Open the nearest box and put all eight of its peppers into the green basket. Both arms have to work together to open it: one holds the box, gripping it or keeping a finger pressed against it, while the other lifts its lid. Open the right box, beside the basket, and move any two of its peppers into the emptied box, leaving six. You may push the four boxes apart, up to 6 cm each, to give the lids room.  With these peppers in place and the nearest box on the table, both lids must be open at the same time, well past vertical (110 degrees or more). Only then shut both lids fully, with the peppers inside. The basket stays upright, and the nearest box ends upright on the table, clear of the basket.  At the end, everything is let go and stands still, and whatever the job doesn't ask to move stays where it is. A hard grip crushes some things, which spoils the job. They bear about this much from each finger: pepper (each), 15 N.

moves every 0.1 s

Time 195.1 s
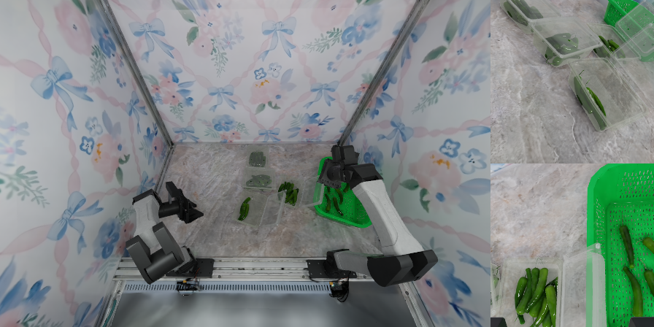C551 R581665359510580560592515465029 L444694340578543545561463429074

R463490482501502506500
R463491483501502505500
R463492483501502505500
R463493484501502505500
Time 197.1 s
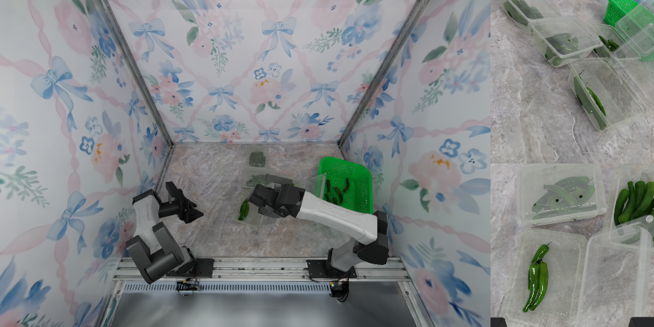C551 R518675333500582557598513482029 L444694340578543545561463429074

R467525486495498491500
R469524486496498491500
R478518491497499493500
R482517492497499494500
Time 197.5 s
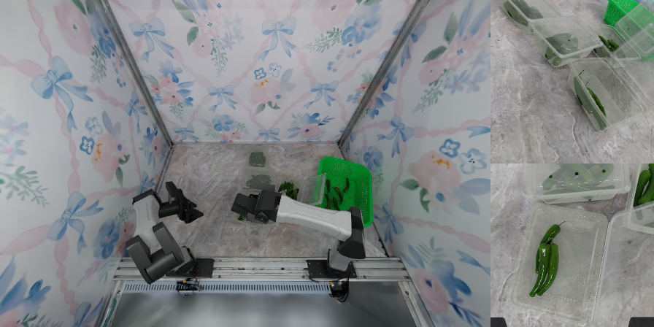C551 R509682329504584554599505485029 L444694340578543545561463429074

R485515493497499494500
R482514493497499494500
R482515492497498495500
R488513493497499495500
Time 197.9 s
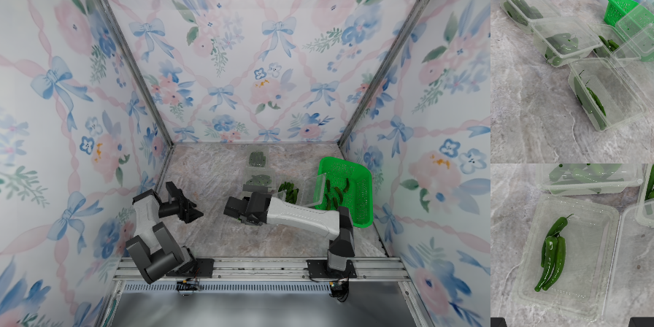C551 R504684328505585553599502487029 L444694340578543545561463429074

R492512494497500495500
R492510494497500496500
R490512494497500496500
R490513493497499496500
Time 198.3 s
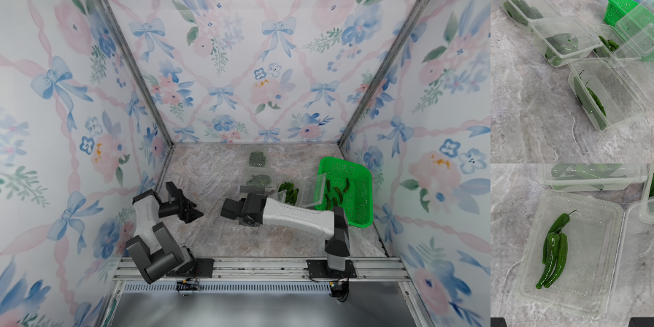C551 R502686327507585552599500488029 L444694340578543545561463429074

R490513493497499496500
R490513493497499496500
R492511494497500497500
R494509495497500497500
